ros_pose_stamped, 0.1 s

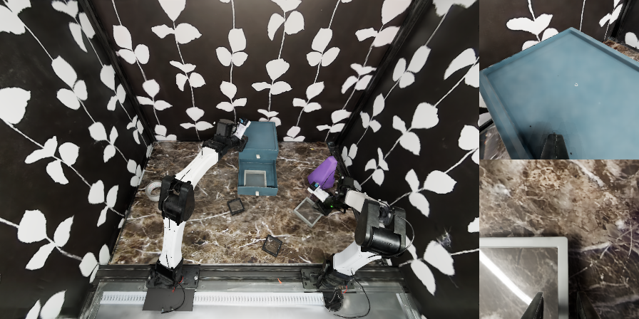R 311 -331 18, 31 33 -89, 67 -74 -4, 30. L 554 19 236, 66 -59 -46, -67 -75 0, 0. Camera -113 52 907, 62 -1 -78, 0 -100 1
right_pose: {position: {x: 0.3109, y: -0.3308, z: 0.0179}, orientation: {x: -0.909, y: -0.343, z: -0.211, w: 0.102}}
right_gripper: {position: 0.0299}
left_pose: {position: {x: 0.5544, y: 0.0192, z: 0.2355}, orientation: {x: 0.799, y: -0.306, z: 0.485, w: 0.183}}
left_gripper: {position: 0.0000}

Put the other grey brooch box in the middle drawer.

right_pose: {position: {x: 0.3074, y: -0.3342, z: 0.0010}, orientation: {x: -0.918, y: -0.342, z: -0.181, w: 0.089}}
right_gripper: {position: 0.0000}
left_pose: {position: {x: 0.5478, y: 0.0233, z: 0.2094}, orientation: {x: 0.823, y: -0.303, z: 0.446, w: 0.180}}
